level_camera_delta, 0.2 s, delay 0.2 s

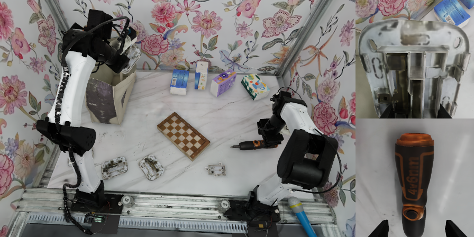R 375 777 410, 0 100 2, 11 2 -99, 62. L -210 512 598, 12 78 62, 76 33 -56, 42. Camera 859, 0 83 55, 100 0 0

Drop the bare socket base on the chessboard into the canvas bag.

R500500500500500500501 L389467560529436453458
